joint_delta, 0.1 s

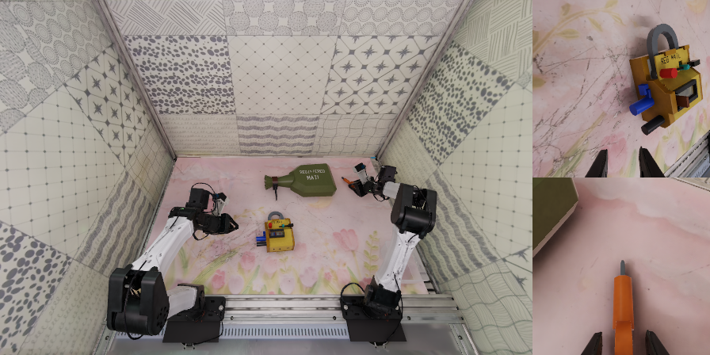R joints -18 129 84 -8 -35 -38, 530 -379 23, 65 39 -66, 51 -86 0, 33. L joints -5 71 47 -45 34 -6, 248 186 126, 24 -60 -76, -18 -80 57, 25. Camera -128 62 882, 63 0 -77, 0 -100 0

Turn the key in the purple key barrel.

R500500500500500500467 L500500500500500500499
